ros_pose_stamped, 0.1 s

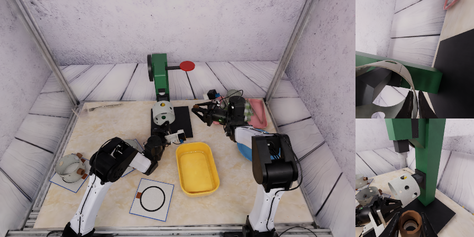R 483 -130 224, 50 86 -10, 86 -51 -7, 26. L 502 7 96, 96 -28 3, -3 -22 -97, 6. Camera -133 -49 875, 65 0 -76, -2 -100 -2
right_pose: {position: {x: 0.4831, y: -0.1298, z: 0.2242}, orientation: {x: -0.657, y: -0.347, z: -0.568, w: 0.354}}
right_gripper: {position: 0.0265}
left_pose: {position: {x: 0.5023, y: 0.0066, z: 0.0963}, orientation: {x: -0.478, y: 0.507, z: -0.618, w: 0.365}}
left_gripper: {position: 0.0058}

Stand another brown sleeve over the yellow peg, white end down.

right_pose: {position: {x: 0.4988, y: -0.0833, z: 0.2391}, orientation: {x: -0.600, y: -0.378, z: -0.601, w: 0.368}}
right_gripper: {position: 0.0108}
left_pose: {position: {x: 0.5028, y: 0.0062, z: 0.0930}, orientation: {x: -0.480, y: 0.511, z: -0.615, w: 0.361}}
left_gripper: {position: 0.0000}
